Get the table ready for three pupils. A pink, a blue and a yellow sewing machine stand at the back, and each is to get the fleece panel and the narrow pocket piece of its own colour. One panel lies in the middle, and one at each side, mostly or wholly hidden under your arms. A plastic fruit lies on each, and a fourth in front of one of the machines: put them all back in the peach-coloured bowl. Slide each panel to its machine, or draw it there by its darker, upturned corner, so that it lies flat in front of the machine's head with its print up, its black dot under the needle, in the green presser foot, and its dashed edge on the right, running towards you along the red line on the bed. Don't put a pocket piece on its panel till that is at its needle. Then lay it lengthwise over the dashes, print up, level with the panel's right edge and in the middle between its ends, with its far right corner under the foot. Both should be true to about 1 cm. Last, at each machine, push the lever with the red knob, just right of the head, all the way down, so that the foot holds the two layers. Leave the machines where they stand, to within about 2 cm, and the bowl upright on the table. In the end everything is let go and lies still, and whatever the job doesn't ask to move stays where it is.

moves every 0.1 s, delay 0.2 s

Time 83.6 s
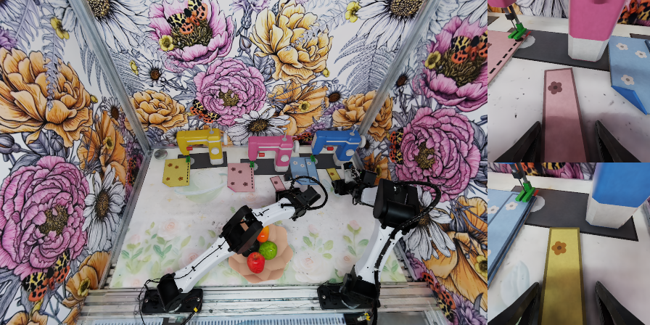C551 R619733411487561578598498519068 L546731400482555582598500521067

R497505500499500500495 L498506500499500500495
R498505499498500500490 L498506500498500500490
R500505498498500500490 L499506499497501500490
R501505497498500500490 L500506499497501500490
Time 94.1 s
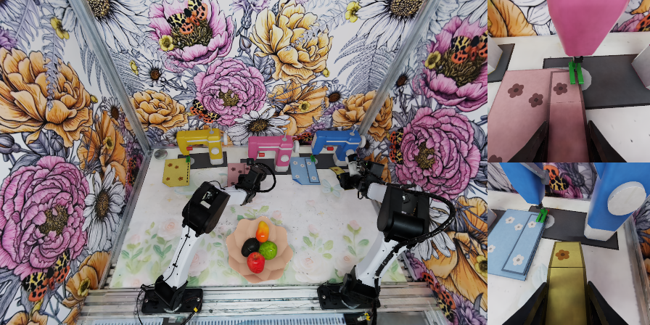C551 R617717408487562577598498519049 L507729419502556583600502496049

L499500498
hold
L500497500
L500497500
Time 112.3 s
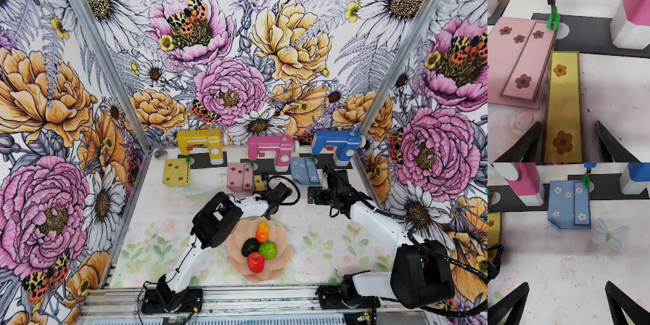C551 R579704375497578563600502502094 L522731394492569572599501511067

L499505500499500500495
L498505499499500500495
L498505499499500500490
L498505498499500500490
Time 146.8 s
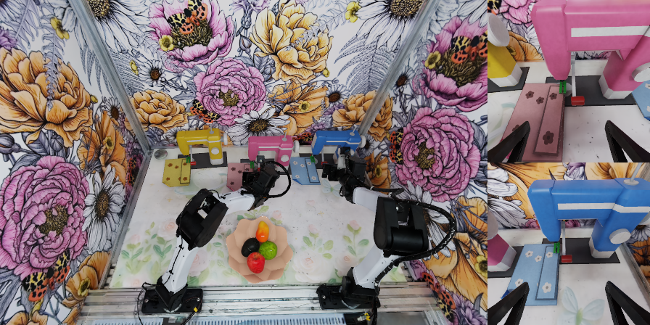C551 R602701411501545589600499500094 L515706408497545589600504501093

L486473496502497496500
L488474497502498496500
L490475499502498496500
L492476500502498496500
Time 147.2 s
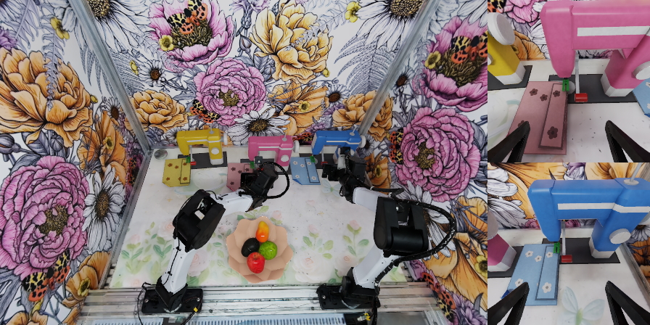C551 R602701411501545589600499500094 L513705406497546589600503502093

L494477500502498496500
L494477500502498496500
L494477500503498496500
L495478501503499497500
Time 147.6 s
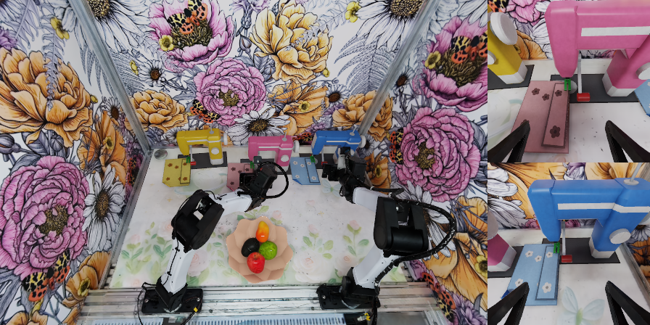C551 R602701411501545589600499500094 L512705406496546589600503502093

L497485501502499498500
L498496500
L500503499
L500504500
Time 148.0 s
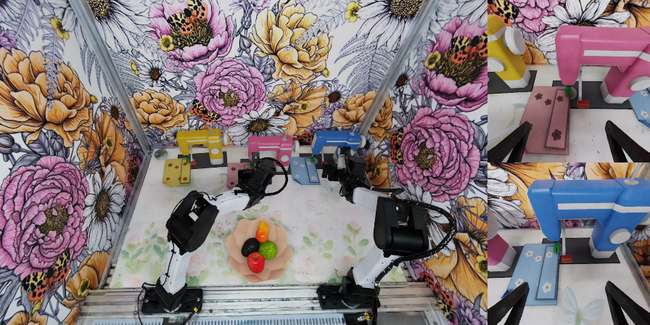C551 R602701411501545589600499500094 L510698406497543590600499504093

L501503500
L501503500
L501502500
L501502500
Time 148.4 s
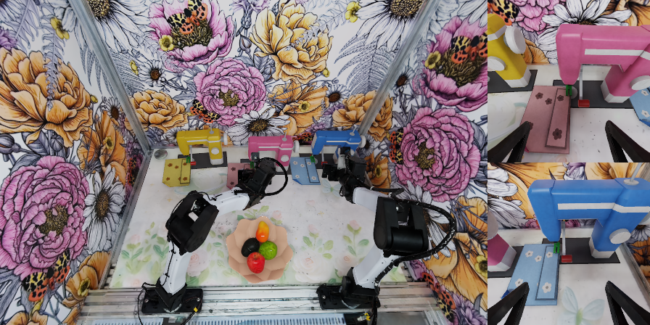C551 R602701411501545589600499500094 L510699406497544590600500504093

L501502500
L501502500
L501502500
L500502501
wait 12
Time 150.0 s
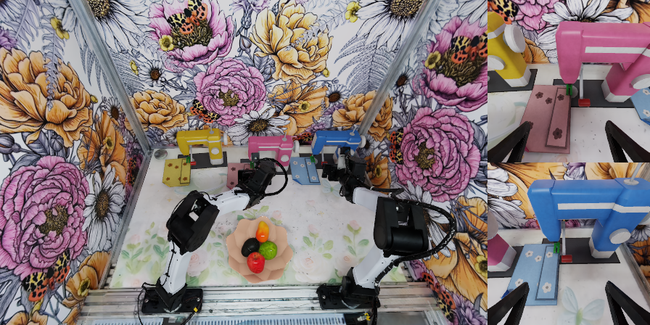C551 R602701411501545589600499500094 L510700406496544590600500504093

hold
hold
hold
hold
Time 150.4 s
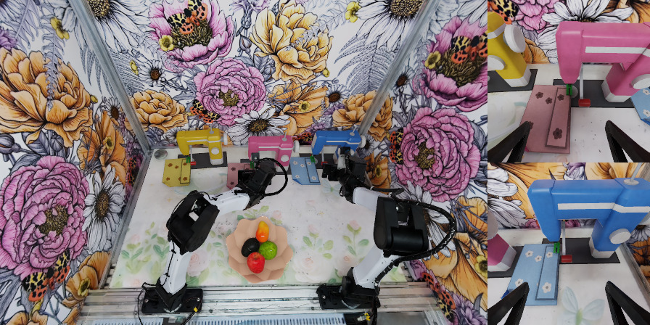C551 R602701411501545589600499500094 L510699406496544590600500504093

done
